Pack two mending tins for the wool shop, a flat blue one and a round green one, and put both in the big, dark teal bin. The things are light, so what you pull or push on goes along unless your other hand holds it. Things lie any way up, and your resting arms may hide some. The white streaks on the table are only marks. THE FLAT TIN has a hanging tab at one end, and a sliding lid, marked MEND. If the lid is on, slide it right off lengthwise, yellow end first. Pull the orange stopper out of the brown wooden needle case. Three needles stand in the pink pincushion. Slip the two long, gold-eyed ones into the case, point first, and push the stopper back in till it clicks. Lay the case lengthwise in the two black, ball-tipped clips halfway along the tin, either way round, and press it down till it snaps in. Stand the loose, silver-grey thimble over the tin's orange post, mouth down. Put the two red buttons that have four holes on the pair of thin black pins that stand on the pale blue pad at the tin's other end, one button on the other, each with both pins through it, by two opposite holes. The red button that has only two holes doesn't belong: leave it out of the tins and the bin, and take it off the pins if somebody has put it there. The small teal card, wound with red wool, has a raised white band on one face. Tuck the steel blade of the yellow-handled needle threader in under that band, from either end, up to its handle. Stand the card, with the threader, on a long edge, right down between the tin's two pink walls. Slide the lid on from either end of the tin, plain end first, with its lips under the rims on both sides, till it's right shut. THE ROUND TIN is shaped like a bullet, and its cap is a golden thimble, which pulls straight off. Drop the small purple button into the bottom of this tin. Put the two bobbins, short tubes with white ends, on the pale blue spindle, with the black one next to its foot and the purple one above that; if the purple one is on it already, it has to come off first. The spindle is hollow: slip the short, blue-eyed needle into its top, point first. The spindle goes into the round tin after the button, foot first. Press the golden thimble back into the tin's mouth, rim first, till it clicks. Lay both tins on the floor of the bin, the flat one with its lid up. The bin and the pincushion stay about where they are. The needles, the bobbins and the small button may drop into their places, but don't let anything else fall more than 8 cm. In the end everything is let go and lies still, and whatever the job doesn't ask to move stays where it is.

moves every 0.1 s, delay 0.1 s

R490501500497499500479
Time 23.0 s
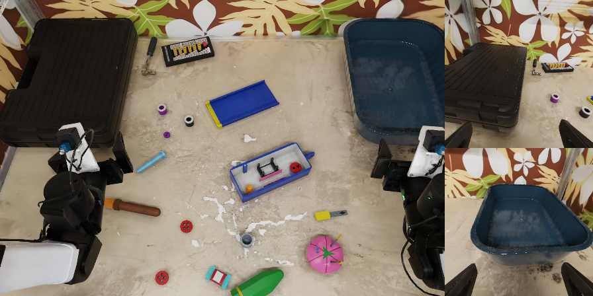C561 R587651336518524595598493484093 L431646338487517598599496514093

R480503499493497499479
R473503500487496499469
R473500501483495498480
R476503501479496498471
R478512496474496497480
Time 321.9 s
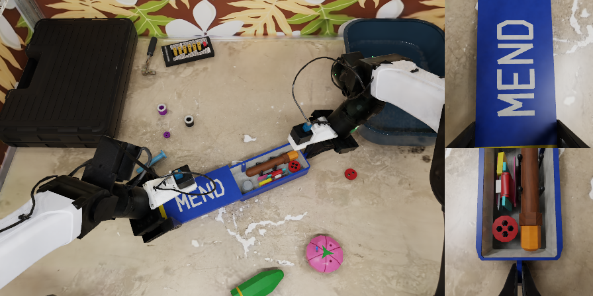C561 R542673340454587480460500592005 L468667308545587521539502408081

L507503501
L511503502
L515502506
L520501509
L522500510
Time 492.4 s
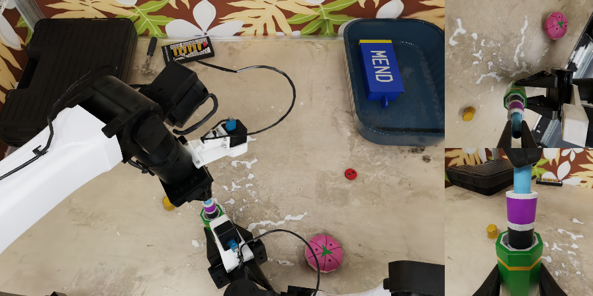C561 R491658298454529584588497548039 L489635302537592490545473415010

R498494501501500503490 L498503497
R498494501501500503490 L498503497
R497494501 L498503497
R497494501 L497503497
R497495500 L497504497
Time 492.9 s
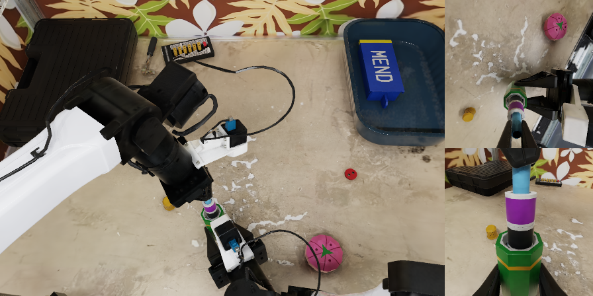C561 R491658298455528585588498548039 L489635302537592491546473415010

R497495500 L497504497
R497495500 L497504497
R497496500 L497505497
R498496500 L497505497
R498496500 L497505497498500502491
R498496500 L497505497498500502491
R498497500 L497505497498500502490
R498497500 L497505497498500502490
R498497500 L498506497498500502490
R498497500 L498506497497500502490
R498497500 L498506497497500502490
R498497500 L498506497497500502490
R498498500 L498506497497500502490
R498498500 L498506497497500502490
R498498500 L498506497497500502490
R498498500 L498506497497500502490
R498498500 L498506497497500502490
R498498500 L498506497497500502490
R498498500 L495499500497499502490
R498498500 L493491502497499502490
R498498500 L493488503498499502490
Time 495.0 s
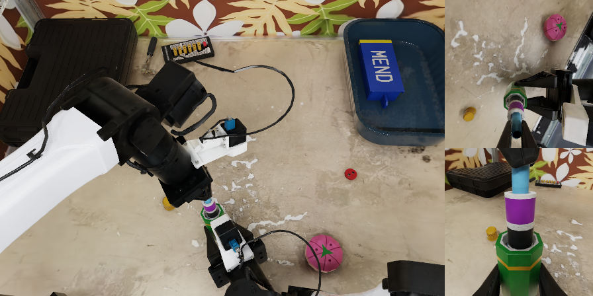C561 R491657298454526585588500548039 L488633302538592491546473415010

L494488504
R503508499499500495490 L496494503
R505511499499500494490 L497498502
R506513498498500493490 L498499502
R506513498498500493490 L498500502
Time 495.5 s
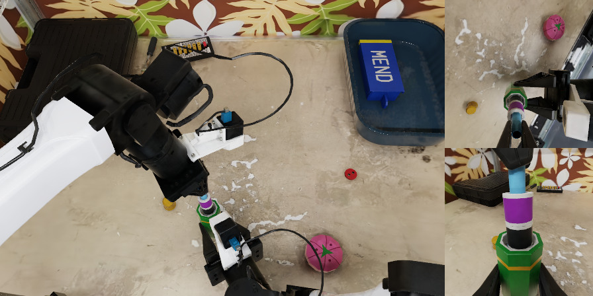C561 R489654298453523585588504548039 L487631303536593491547473416011

R506512499498500493490 L500501502
R506512499499500494490 L500502501
R505512499499500494490 L500503500
R505512499499500495490 L500504499
R504511499499500496490 L500505499
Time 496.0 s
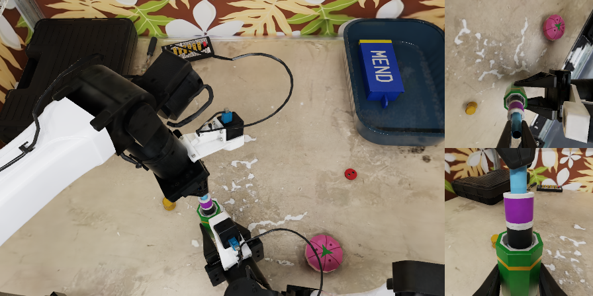C561 R490655298453525585588501548039 L488631303536593490547473416011

R504509499499500497490 L500504499
R503507499 L500504499
R503506500 L499504499
R502504500 L499504498
R502503500 L499503498
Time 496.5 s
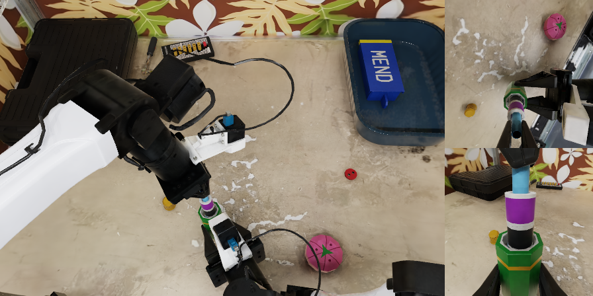C561 R490656298454527584588499548039 L488633302536593490546473416011

L499503499
L499502499
L498503498
L498503498
R499498501 L498503498
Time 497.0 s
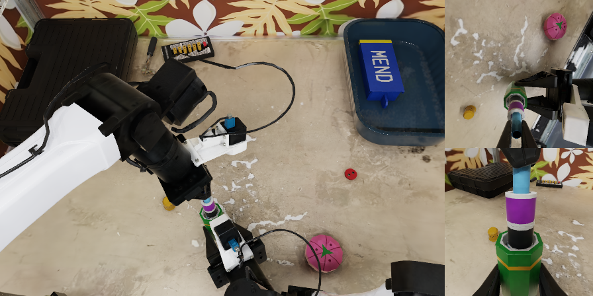C561 R491657298454528584588499548039 L488634302537592490546473416011

R499497501 L498503498
R499496501 L498503498
R499496501 L498503497
R498495500 L498503497
R498494500 L498504497
